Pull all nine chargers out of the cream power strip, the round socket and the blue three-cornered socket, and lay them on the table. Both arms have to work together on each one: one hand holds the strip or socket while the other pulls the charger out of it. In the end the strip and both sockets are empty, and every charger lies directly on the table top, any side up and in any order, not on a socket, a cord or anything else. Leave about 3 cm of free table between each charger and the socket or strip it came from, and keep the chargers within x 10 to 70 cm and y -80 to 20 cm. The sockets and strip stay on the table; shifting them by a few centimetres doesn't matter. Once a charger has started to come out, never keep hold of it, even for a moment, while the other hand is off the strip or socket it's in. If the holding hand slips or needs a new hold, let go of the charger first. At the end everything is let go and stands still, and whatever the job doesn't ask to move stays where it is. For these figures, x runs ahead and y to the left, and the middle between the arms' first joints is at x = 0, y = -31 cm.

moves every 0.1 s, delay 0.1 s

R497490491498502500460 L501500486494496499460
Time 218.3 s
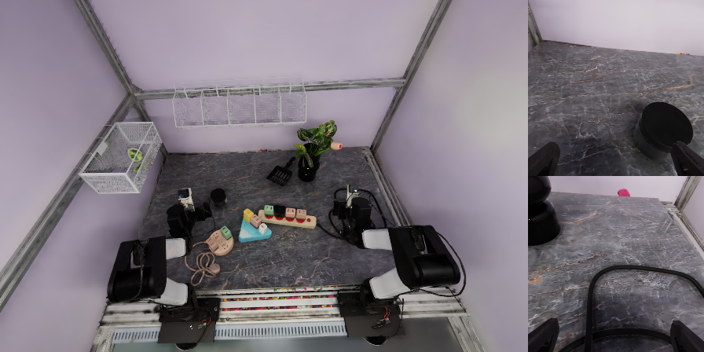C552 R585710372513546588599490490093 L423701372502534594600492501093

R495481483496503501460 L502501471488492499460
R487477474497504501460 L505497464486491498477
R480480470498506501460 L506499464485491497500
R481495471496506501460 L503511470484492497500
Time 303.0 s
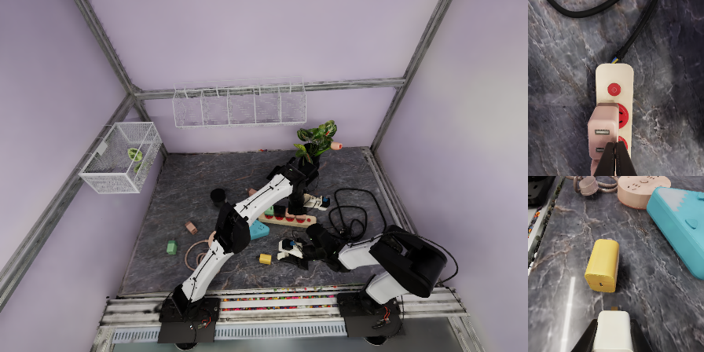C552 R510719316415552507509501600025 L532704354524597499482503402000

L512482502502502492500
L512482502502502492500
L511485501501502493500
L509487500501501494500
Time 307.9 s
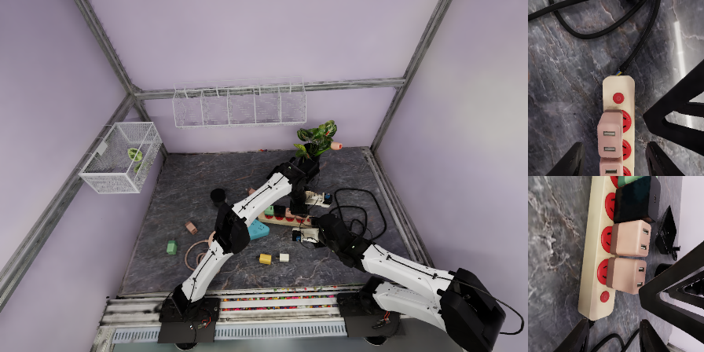C552 R541703343471562573501424565043 L535699354531595499480506402050

R511486523519508491500
R509490518515506492500
R508492513511505494500
R506494509508504495500
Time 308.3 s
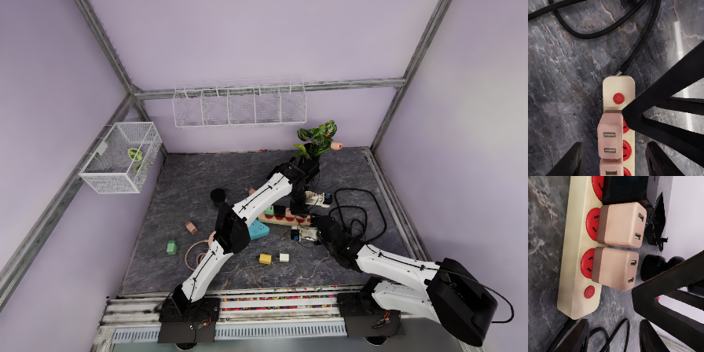C552 R542704347480556581495417556043 L536699354531595499480506402050

R505497506507503496500
R505500505505503495500
R505501504505503495500
R505498505505503497500
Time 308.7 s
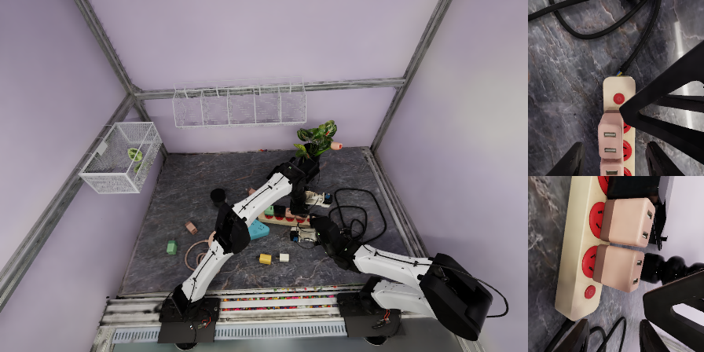C552 R543705348482554582491416554043 L536699354531595500480506402050

R505495505505503498500
R505493505504503499500
R504492505504503500500
R504492505504504500500
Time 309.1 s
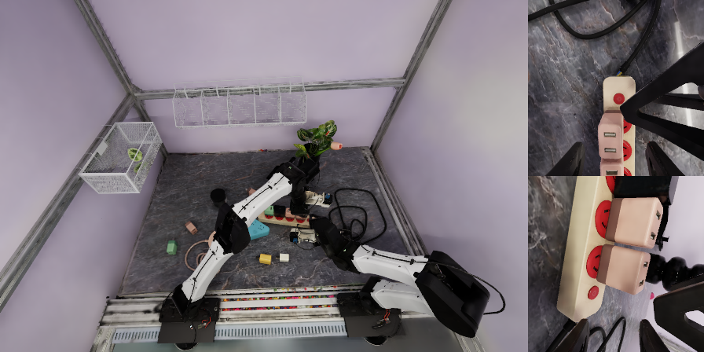C552 R543706348483554582489416553043 L536699354531595500480506402050

R504492505504504500500
R504493504503503500500
R502495503
R501496502
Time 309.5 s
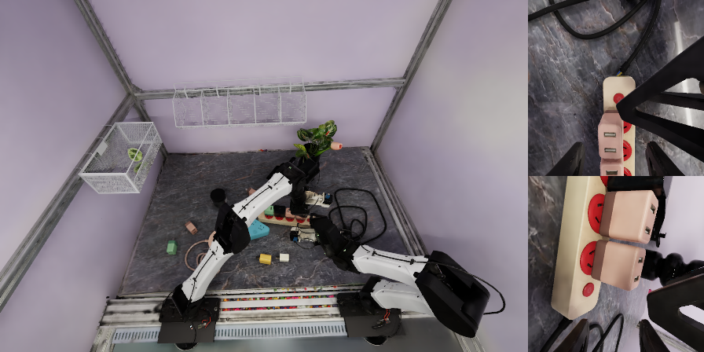C552 R544705348485552584490415552043 L536699354531595500480506402050

R501496501
R500497501
R500497501
R500498501
R499498501
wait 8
R498499504501500501460 L500503504501499499512
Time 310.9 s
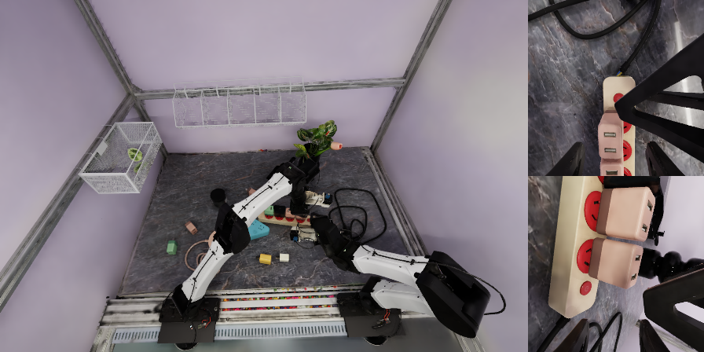C552 R544705349485552584490414551043 L536699354531595500480506402050

R497500508502501502460 L501506508502499499512
R496503510502501502477 L500510507501499500507
R498507511 L499510507500499501500
R499509510 L498516505
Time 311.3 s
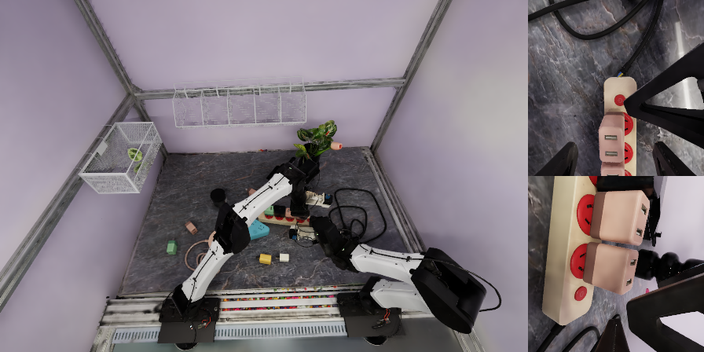C552 R543705350485550585492414550000 L536700355531595500480506402062

R498509510501501501500 L497520504498499503500
R497510508 L497518504498499503500
R497510507 L497517505499498503500
R498511505 L498516505499498503500
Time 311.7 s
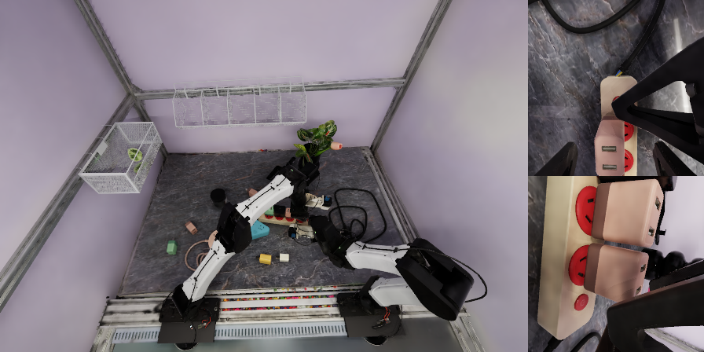C552 R543708353487550585492414550000 L536705355528596498480503402063

R498513503 L499515503499499503500
R499516500 L501514503
R500516497499499500500 L503513503
R500515496 L503509503500499499500
